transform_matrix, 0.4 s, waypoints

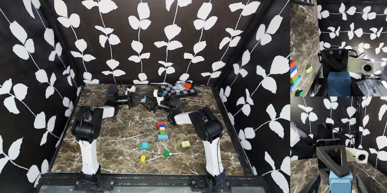R 412 50 217, 25 96 16, 97 -25 -3, 59. L 420 62 214, 10 -100 0, 2 0 100, 31. Camera -125 52 898, 64 -1 -77, 0 -100 1
right matrix: -0.014 0.969 0.246 0.412 -0.166 -0.245 0.955 0.050 0.986 -0.027 0.165 0.217; gripper: 0.059
left matrix: 0.995 0.025 0.096 0.420 0.096 0.001 -0.995 0.062 -0.025 1.000 -0.002 0.214; gripper: 0.031

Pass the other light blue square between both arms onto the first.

right matrix: -0.019 0.964 0.266 0.416 -0.164 -0.266 0.950 0.052 0.986 -0.026 0.163 0.215; gripper: 0.019
left matrix: 0.994 0.021 0.107 0.420 0.107 -0.010 -0.994 0.062 -0.020 1.000 -0.012 0.214; gripper: 0.000
